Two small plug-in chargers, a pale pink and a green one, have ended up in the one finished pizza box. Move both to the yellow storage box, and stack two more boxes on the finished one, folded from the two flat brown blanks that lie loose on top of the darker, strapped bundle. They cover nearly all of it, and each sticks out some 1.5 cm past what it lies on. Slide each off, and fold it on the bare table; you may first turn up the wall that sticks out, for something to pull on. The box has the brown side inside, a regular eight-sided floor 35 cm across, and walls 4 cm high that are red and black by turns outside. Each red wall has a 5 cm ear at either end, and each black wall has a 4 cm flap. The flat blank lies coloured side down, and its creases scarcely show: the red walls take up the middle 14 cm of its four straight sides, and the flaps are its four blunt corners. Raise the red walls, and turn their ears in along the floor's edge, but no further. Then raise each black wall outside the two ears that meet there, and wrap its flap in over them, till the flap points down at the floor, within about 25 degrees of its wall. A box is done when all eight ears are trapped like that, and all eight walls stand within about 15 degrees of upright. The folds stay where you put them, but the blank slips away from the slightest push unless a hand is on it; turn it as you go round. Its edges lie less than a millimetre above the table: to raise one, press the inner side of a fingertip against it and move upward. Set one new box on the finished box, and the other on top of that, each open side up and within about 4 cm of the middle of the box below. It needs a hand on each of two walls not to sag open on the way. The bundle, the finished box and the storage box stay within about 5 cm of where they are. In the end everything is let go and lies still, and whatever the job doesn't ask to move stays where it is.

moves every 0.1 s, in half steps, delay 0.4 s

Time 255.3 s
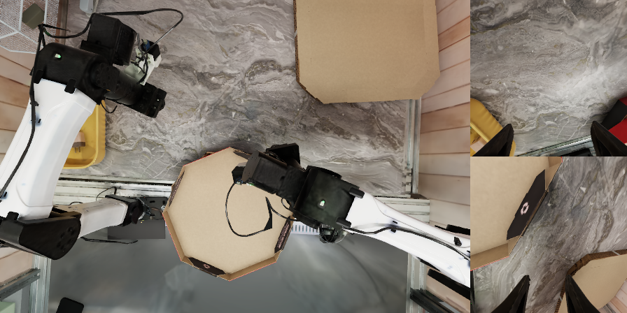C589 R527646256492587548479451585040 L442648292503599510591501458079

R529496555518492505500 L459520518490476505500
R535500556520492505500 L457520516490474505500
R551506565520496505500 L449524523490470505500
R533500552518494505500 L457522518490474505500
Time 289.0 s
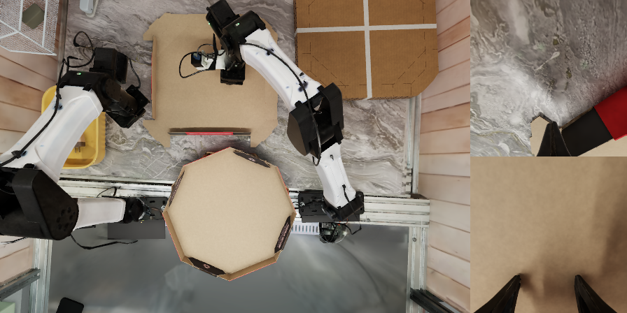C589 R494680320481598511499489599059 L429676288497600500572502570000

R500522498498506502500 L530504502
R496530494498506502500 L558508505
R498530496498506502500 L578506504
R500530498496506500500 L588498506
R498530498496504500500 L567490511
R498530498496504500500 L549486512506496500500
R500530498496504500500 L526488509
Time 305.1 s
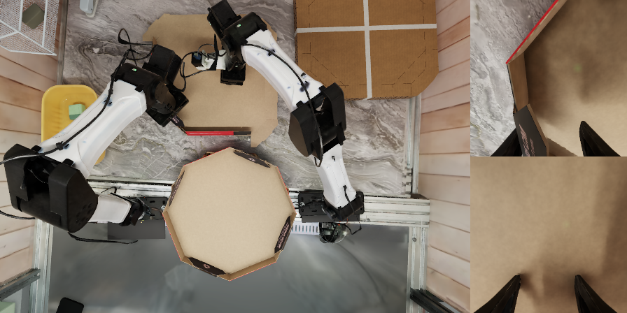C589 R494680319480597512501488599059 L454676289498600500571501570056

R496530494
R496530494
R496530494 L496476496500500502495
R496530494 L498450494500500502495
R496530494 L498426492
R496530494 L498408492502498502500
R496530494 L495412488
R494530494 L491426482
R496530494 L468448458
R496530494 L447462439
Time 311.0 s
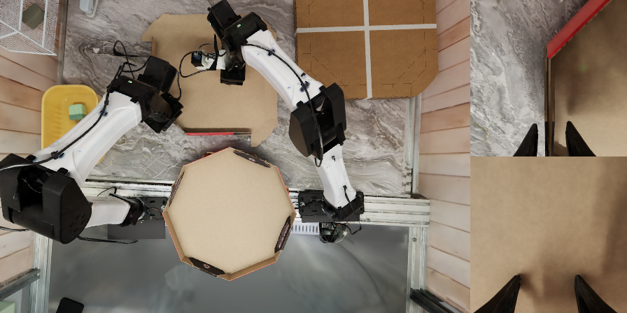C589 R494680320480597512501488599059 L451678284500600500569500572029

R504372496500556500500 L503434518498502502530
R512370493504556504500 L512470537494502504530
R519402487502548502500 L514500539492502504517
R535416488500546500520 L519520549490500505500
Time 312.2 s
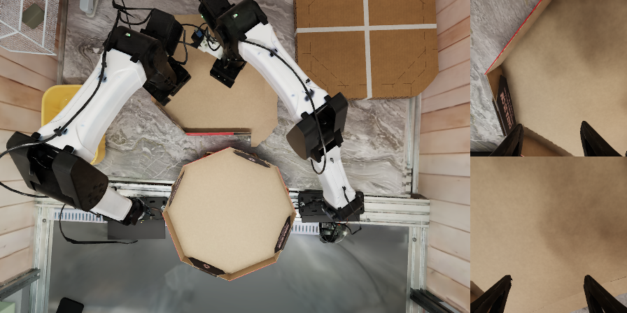C589 R497667318497599511553492585079 L459664305499600502571499571058

R538436508510534505500 L496590498
R549438512510540505500 L500566506
R561444509510546505500 L503542510
R572448504508554504500 L502530508
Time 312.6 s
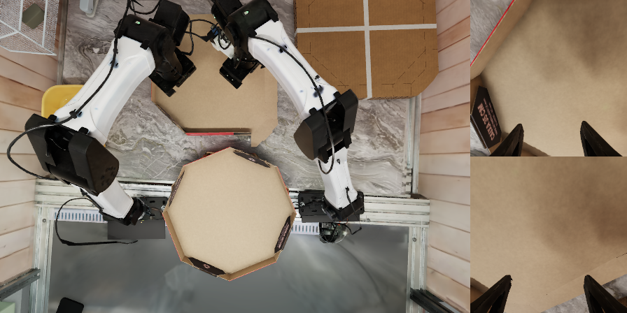C589 R505668316503600506565494575079 L460670307498600500571501571058

R576446506508560504500 L498532502
R575444510510562505500 L496534498
R573448508510560505500 L496536496
R551478509510560503500 L496538496
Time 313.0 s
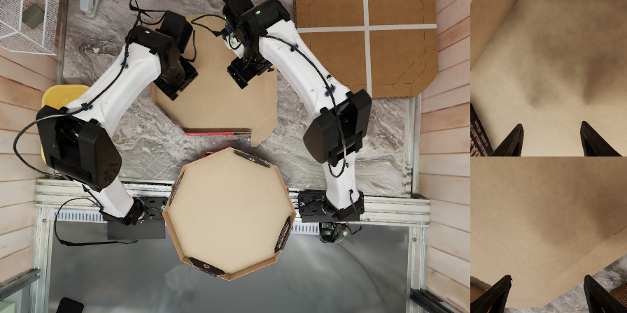C589 R513668314506600502578494563079 L461676308498600501571500571058

R527504513510556505500 L496538494494500502500
R509508514510546505500 L496536494494500502500
R503510516510540505500 L496534494494500502500
R499506520510536505500 L496532494494500502500
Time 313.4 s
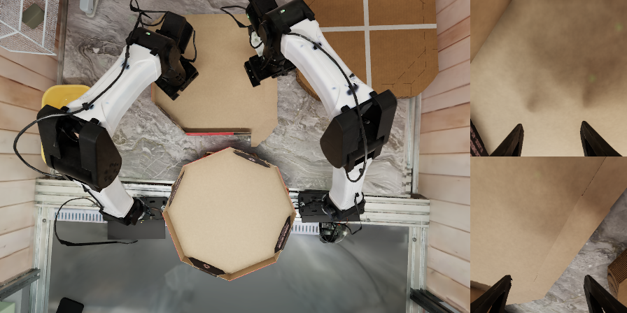C589 R524668314508600499592493539079 L461677309499600502571499571058

R499510518510534505500 L496532494494500502500
R501512514506532506500 L496532492494500502500
R503510514506526504500 L496532492494500502500
R503506514506520504500 L496532492494500502500
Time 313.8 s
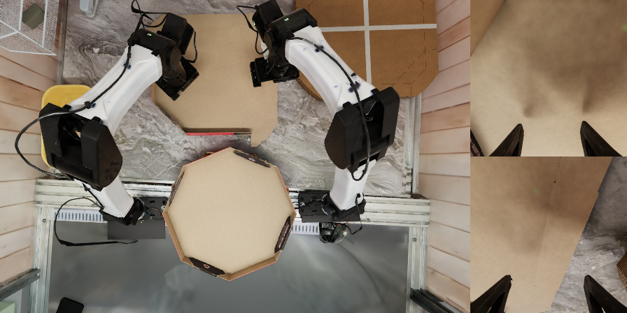C589 R525675314508600497597493522079 L461679309499600502571499571058

R505502512506514504500 L496532492494500502500
R505500512504510504500 L496532492494500502500
R505500512504508504500 L496532492494500502500
R505504510504506504500 L496532492494500502500
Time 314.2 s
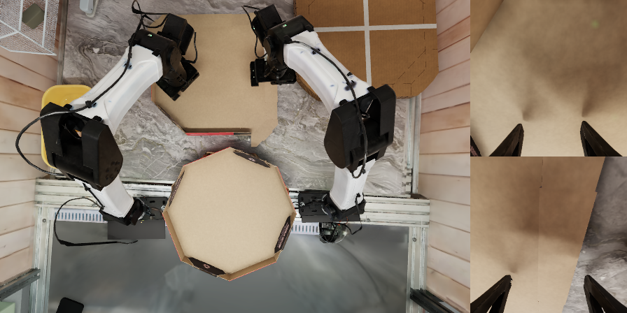C589 R525680314508600498599492511079 L461679309499600502571499571058

R505506510504506504500 L496532492494500502500
R506506508504506502500 L496530492494500502500
R506506508502506502500 L496528492494500502500
R506506508502506502500 L496528492494500502500
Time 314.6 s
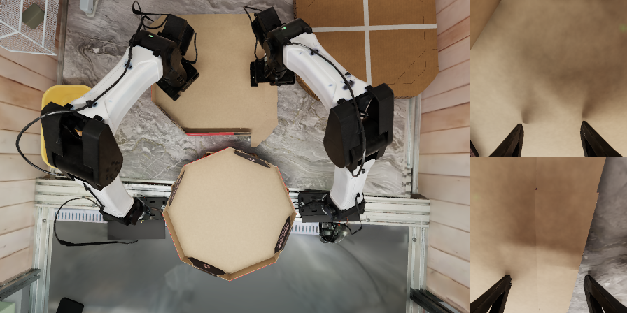C589 R525681314508600498599492510079 L461680309499600502571499571058

R506506508502506502500 L496528492494500502500
R506506508502506502500 L496524492494500502500
R506506508502506502500 L498516496
R506506508502506502500 L498514496
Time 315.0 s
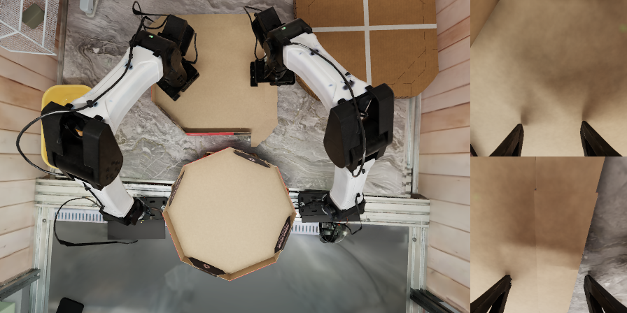C589 R525681314508600498599492509079 L461680309499600502571499571058

R506506508502506502500 L498514496
R506506508502506502500 L498514496
R506506508502504502500 L498514496
R506506508502504502500 L498514496
R506506508502504502500 L498514496
R506506508502506502500 L498514496
R506506508502506502500 L498512496
R506506508502506502500 L498514496
R506506508 L498514496
R497504512502504502500 L502520496
R487502517 L506528498
R485504517 L506526498
R487506517 L504526498
R489508517506504502494 L504526498
R489510517506502500494 L504526498
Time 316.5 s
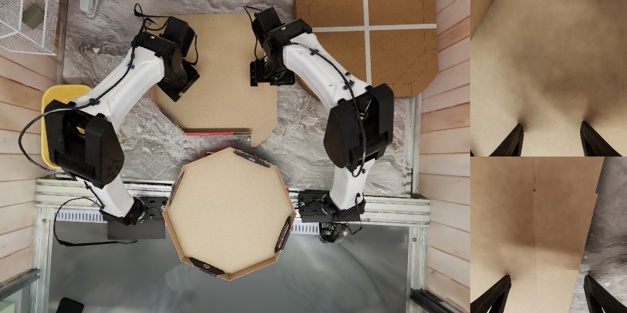C589 R525681314508600497599492509079 L461682309498600501571500571058

R489510515506502500490 L504526498
R491510514506504500493 L502526498
R493510512506504500490 L502526498
R495510512506504500493 L502526500
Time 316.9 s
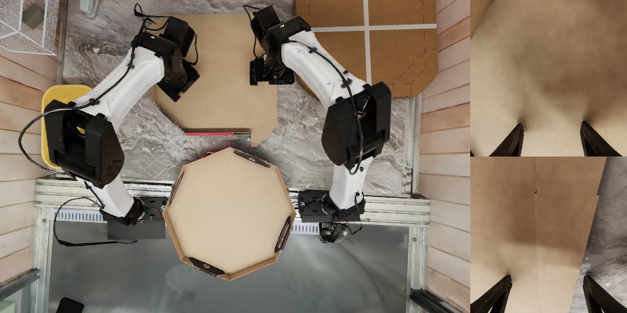C589 R525681315508600496599492509074 L461682309498600501571500571058

R495510512504504500489 L504526498
R491512512504502500492 L504526498
R493512512504502500489 L504526498
R493512512504502500493 L504526500
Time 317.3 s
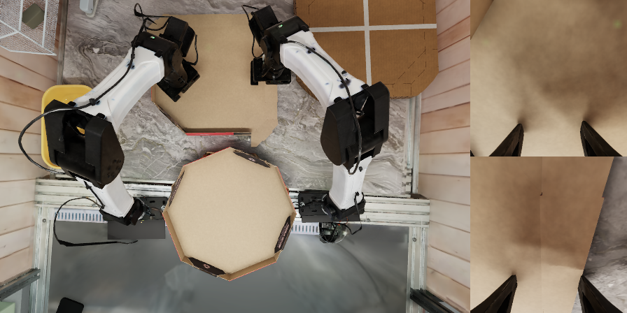C589 R524681315509600497599491508063 L461682309498600501571500571058

R491512510504502494494 L504526500
R491512510503502490500 L504526500
R489508511505502478500 L504526500
R488504509506500470500 L504526500
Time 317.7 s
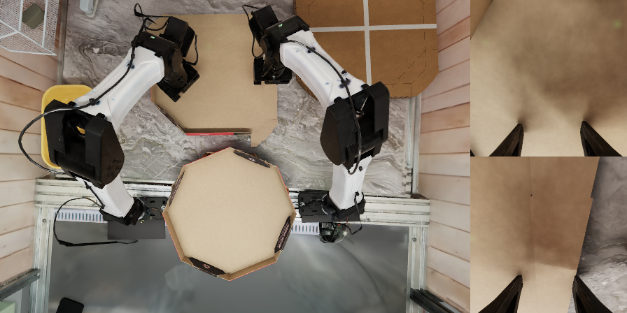C589 R525681315512599497599488508051 L460682308498600501571501571058

R489504511506500462500 L504526500
R493504510508500460500 L504526498
R493508510507502484500 L506526500
R493514510507502510500 L506526498
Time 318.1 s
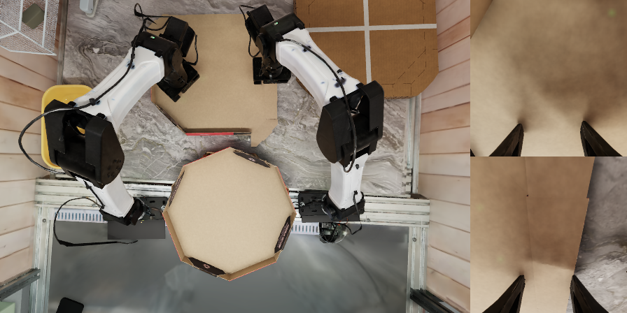C589 R525680315522598497597478508050 L460682308498600501571501571058

R495520510504504534517 L504526500
R495524510503504550517 L504526500
R486522509501504554509 L504526500
R474520509501502550500 L506526500
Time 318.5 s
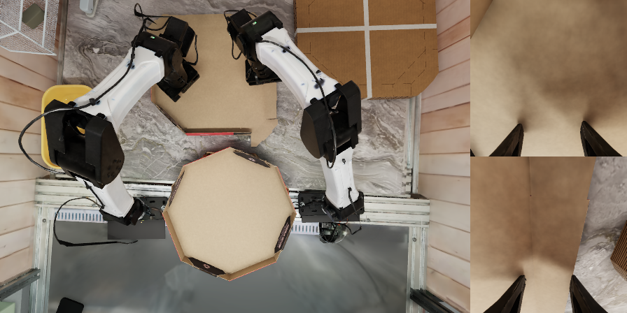C589 R524679315536593499593464510049 L460682308498600501571501571058

R468514510502500534485 L504526500
R464508510503500522485 L504526500
R466494510503500518490 L504526500
R472482509505500516500 L506526500
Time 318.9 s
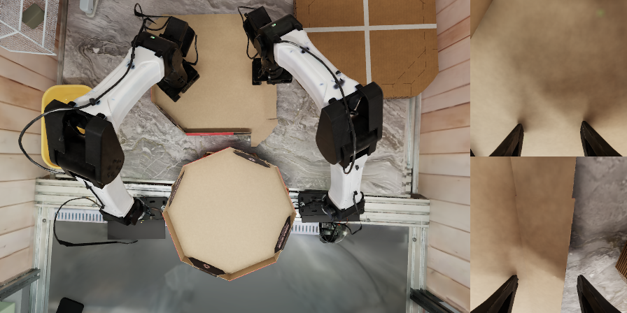C589 R527680315518598498598482507064 L460682308498600501571501571058

R472466509505500524500 L506526498
R472450509504500532500 L506526500
R466442508504500540495 L504526500
R462434510506500544495 L506526500
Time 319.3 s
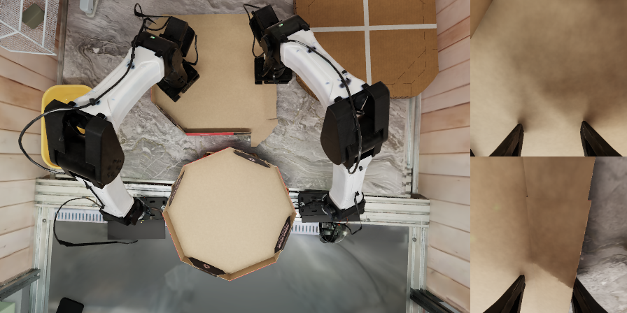C589 R525681316510599497599490507048 L460682308498600501571501571058

R458438510508500534489 L506526500
R456442510509498524492 L506526500
R460452510510498505485 L506526500
R463460512512498493489 L506526500
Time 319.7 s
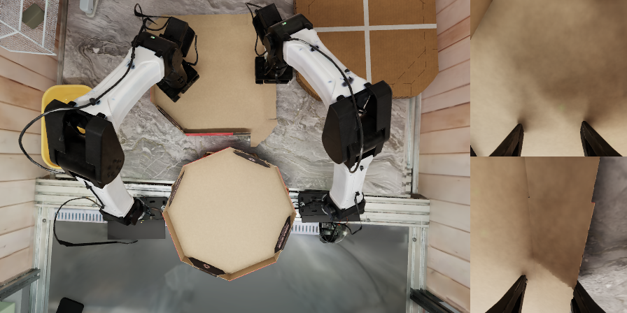C589 R525681315503600494600497506044 L460682308497600501571502571058

R463466512512498493493 L506526500
R478480509510500492487 L506526500
R504490506505504490487 L508526500
R516490509505506490493 L508526500
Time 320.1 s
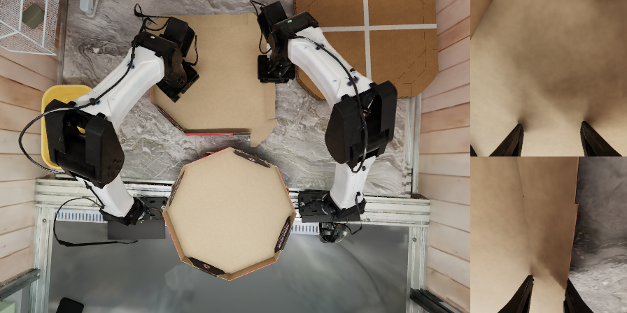C589 R524678316503600495600497507027 L460682308497600500571502571058

R517490511505506490500 L508526500
R515486511506506492500 L506526500
R513480511506506496492 L506526500
R513478511506504498492 L506526500
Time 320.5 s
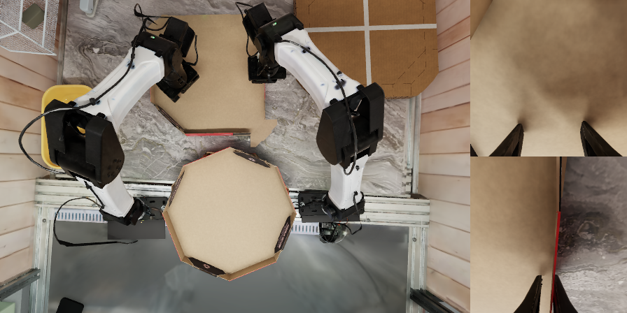C589 R520680315508600497599493510014 L460682308497600500571502571058

R512478509506504498491 L506526500
R508478510506504500500 L506526500
R507478510506504500500 L508526500
R507478510506502500500 L508526500
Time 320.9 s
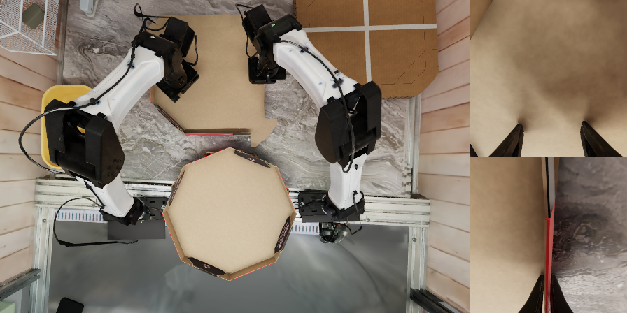C589 R521681316511599497599489509003 L460682308497600500571502571058

R507478510 L506526500
R506478508506500500514 L506526500
R504480508506500500513 L506526500
R502480508506500500510 L508526500
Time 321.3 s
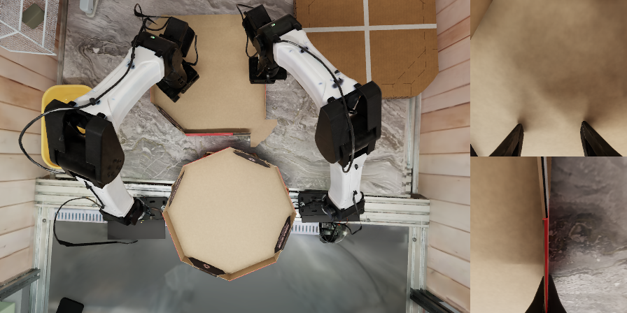C589 R522681316511599497599489508001 L460682308497600500571502571058

R500480506 L508526500
R500482506 L506526500
R498482504 L506526500
R498486504 L506526500
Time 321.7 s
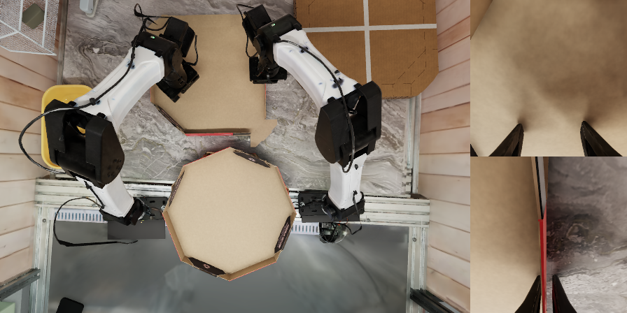C589 R522681316512599497599488508013 L460682308497600500571502571058

R498494502 L508526500
L506526500
L506526500
L506526500
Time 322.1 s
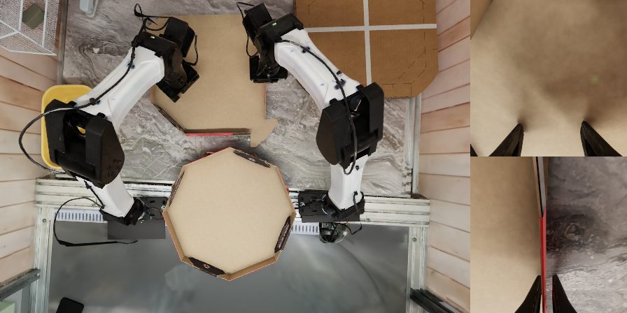C589 R522679316512599499599488508013 L460682308497600500571502571058

L508524500
L506526500
L506526500
L506526500
L508526500
L508526500
L506526500
L506526500
R500502498498500500486 L506526500
R500502498498500500486 L508526500
L506526500
R502502498 L506526500
R502502498 L506526500
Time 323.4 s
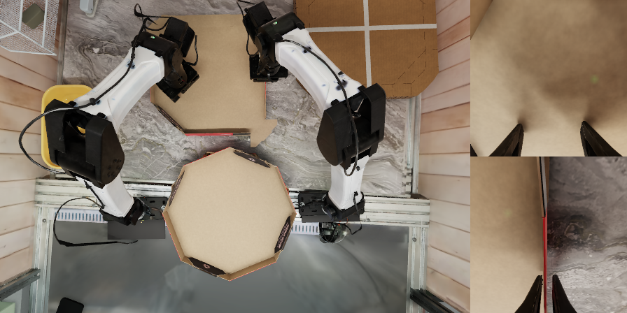C589 R522678317511599500599489508003 L460682308497600500571502571058

R502502498 L506526500
R502492500 L506496500
R502480500 L506466500
R502474500 L508448502
R518484509498492500499 L508422500
R535496518498486500499 L506398500
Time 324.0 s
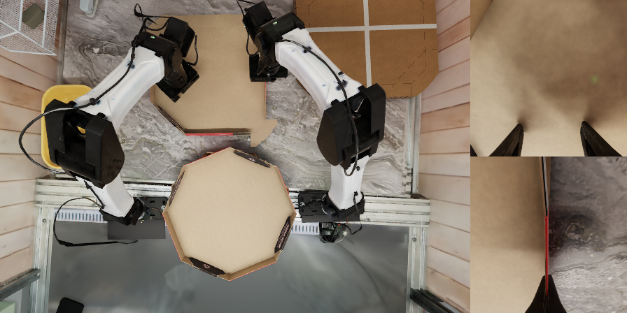C589 R522678317511599500599489507001 L460682308497600500571502571058

R543502522498482500499 L506390498
R550506530498476500499 L504412494
R548510530498472500499 L501436488
R535514524498474500499 L501450488
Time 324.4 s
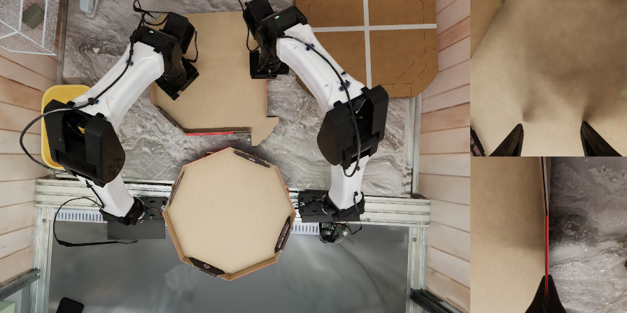C589 R523674318511599500599489510001 L461677309497600499571503571058

R531518520498474500499 L504452494
R525518517496476500499 L506452500508500496500
R521516519498476500499 L506452502508500496500
R519516517498480500499 L506454504508500496500
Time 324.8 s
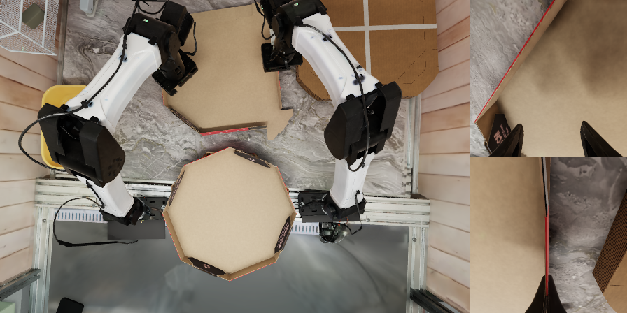C589 R531672323511599502598489518001 L460671309496600497571505571058

R517516513498484500499 L504462506508500496500
R510520505496488500499 L504478502
R504526504498492500499 L502496498
R500532500 L502508498
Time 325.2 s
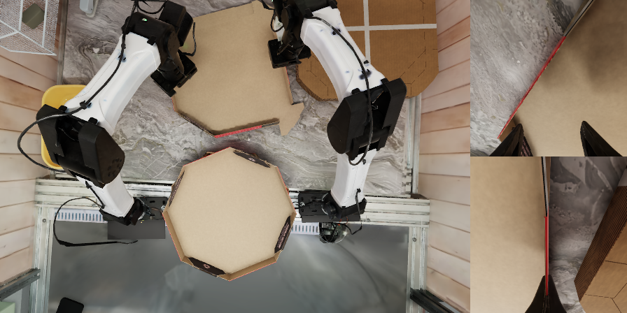C589 R535672326511599503595489528001 L460668308496600497571505571058

R498536500 L502508500
R498538498 L502508500
R498534498 L502508500
R498530498 L502508500
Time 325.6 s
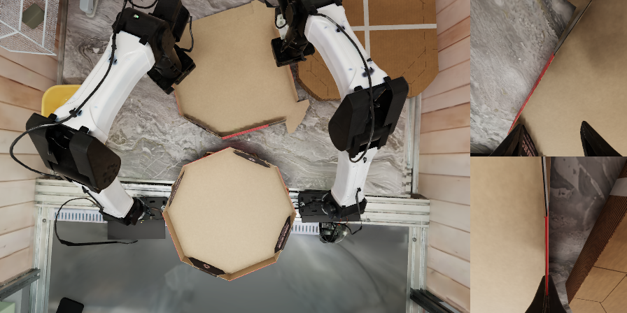C589 R537673327510599503594489532001 L460664309497600500571502571058

R498528498 L502508500
R498528498 L502508500
R498528496 L500508500
R498526496 L500508500
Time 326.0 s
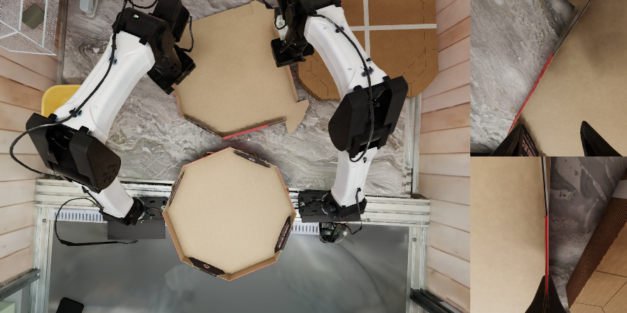C589 R537674327510599503594489532001 L461664309498600500571502571058

R498518498 L500508500
R498506500 L500508500
L500508500
L500506500
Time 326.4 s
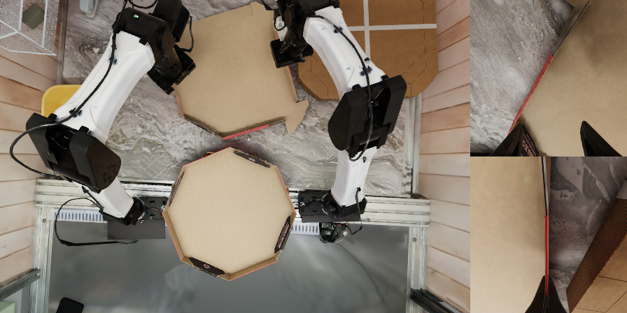C589 R537677327511599502594489532001 L461664309498600500571502571058

L500506498
hold
hold
hold
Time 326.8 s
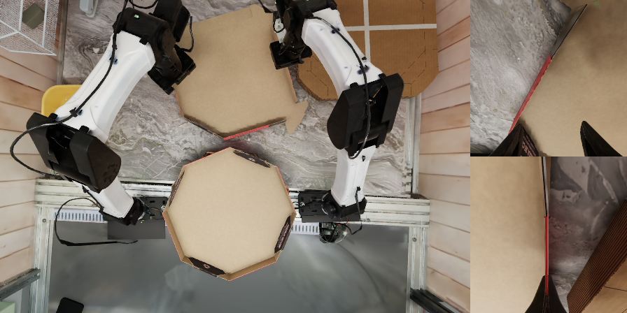C589 R537678327511599503594489533001 L461665309498600500571502571058

hold
hold
hold
hold
hold
